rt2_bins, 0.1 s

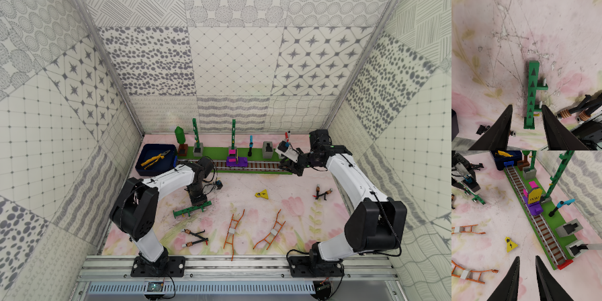R 348 -199 209, 35 60 -72, 90 -43 8, 26. L 254 172 64, 2 5 -100, -92 -38 -4, 46. Camera -135 44 878, 64 0 -76, 0 -100 0

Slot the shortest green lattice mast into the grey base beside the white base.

0 128 128 128 128 128 128 184 127 128 127 128 129 128 126
